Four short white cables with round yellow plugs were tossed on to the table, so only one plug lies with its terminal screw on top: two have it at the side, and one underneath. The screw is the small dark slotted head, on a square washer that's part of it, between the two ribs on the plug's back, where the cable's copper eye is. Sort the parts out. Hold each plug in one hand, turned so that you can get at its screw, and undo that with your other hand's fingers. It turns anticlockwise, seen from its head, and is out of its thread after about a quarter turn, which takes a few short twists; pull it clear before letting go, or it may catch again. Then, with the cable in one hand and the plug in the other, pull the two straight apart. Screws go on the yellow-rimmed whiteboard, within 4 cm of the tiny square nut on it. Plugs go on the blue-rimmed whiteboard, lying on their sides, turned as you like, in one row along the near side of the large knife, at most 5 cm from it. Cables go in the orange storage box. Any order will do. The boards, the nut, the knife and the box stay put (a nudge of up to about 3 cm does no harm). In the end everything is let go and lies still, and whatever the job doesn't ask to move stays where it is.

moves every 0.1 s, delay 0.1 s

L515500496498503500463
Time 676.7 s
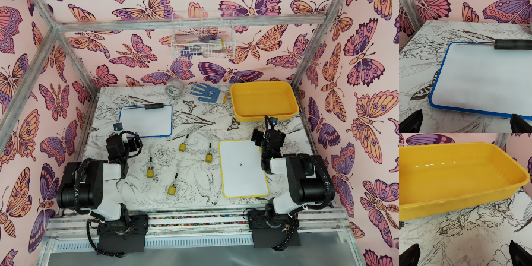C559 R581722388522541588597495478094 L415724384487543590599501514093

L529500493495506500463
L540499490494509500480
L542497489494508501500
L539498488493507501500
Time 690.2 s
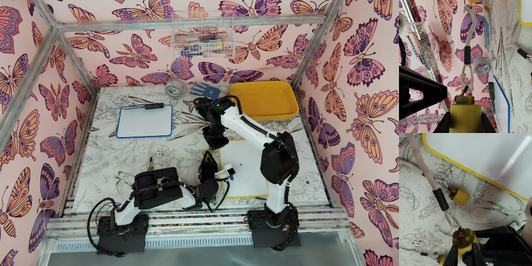C559 R515711358493599490550495413015 L508715355497503600481598497030

R498504502498499496500
R499503500
R498504501
R499504502
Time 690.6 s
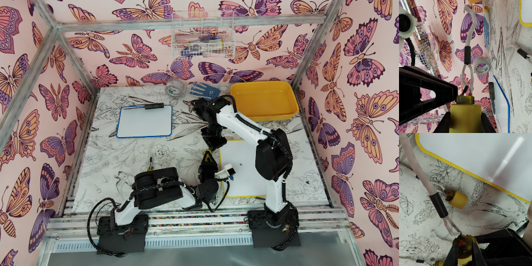C559 R514712357495599488550492414015 L508715355497503600481598497030

R499504503
R499504503
R499504503
R499504503
R499504503
R499503503
R499502502
R499501502
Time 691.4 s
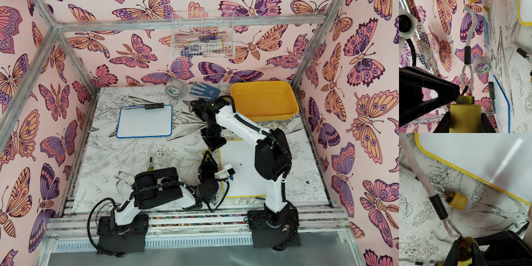C559 R514714358497599488550491414015 L508715355497503600481598497030

hold
hold
hold
hold
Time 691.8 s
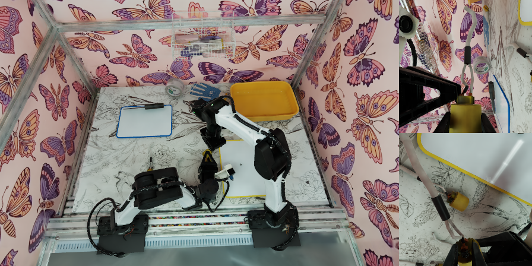C559 R514714358497599489550492414015 L508715355497503600481598497030

hold
R500499500499500500486
R500499499499500500486
R500499500500500501494
R500499500500500501494
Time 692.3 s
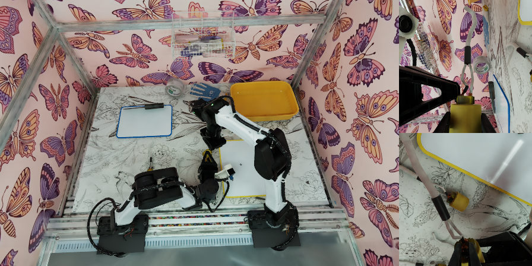C559 R514714358497599489550492414007 L508715355497503600481598497030

R500499500499500500494
R499499500500493501494
R499499501500485502494
R499499501501479503494
R499499501501475503494
R498499501501473503494
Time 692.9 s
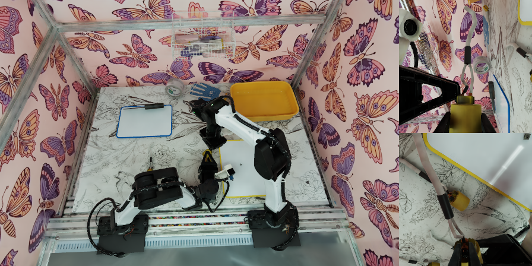C559 R514714358497599489562493422007 L508715355497503600481598497030

R498499501501472503494
R498499501501471503494
R498499501501471503494
R498499501501471503494
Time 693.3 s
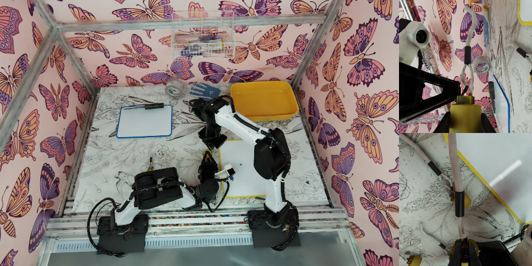C559 R514714359496599489580496440007 L508715355497503600481598497030

R498499501501471503494
R498499501501471503494
R498500501501471503494
R498500500500478502494
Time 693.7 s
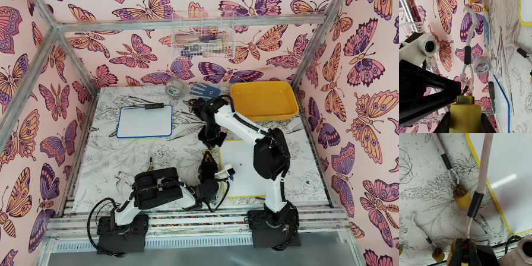C559 R513714359496599489592499462007 L508715355497503600481598497030

R499500500500486501494
R499500500500492501494
R499500500500494501494
R499500500500496500514
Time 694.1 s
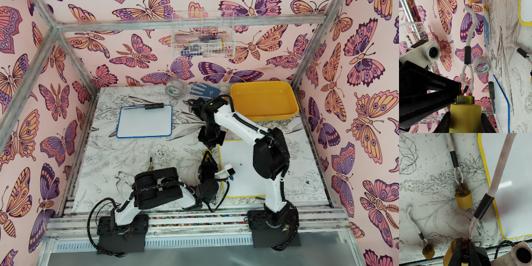C559 R513714359496599488596500471007 L508715355497503600481598497030

R499500500500496500508
R499500500500497500505
hold
hold
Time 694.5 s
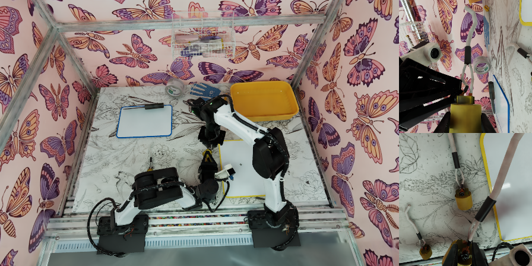C559 R513714359497599489597500474014 L508715355497502600482598497030

hold
hold
R500492499
R500486500
R503484499
